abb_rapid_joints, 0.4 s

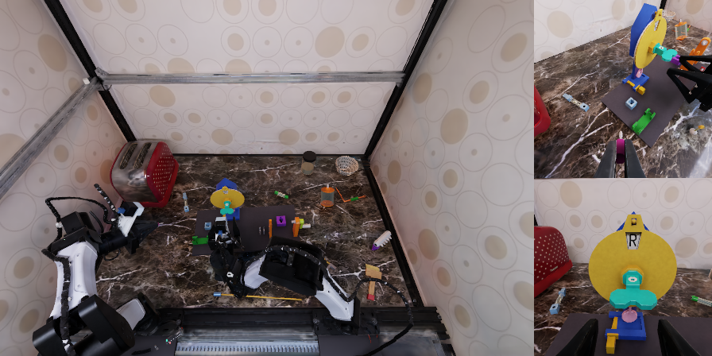R joints 72 125 57 69 67 -1, 286 84 145, 100 8 0, 8 -100 0, 53. L joints 36 61 44 -55 61 69, 240 303 205, 65 -61 -45, -68 -73 1, 9. Camera -127 -56 885, 64 -1 -77, -1 -100 0
T_ROB_R: MoveAbsJ [72.2,124.7,57.2,68.6,67.3,-1.3], vmax, fine, tool0;
T_ROB_R: g_MoveTo 52.7;
T_ROB_L: MoveAbsJ [36.0,60.7,43.6,-54.7,60.6,68.8], vmax, fine, tool0;
T_ROB_L: g_MoveTo 8.8;

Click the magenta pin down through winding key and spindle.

T_ROB_R: MoveAbsJ [73.0,122.9,55.9,69.7,68.8,-1.8], vmax, fine, tool0;
T_ROB_R: g_MoveTo 52.5;
T_ROB_L: g_MoveTo 0.0;
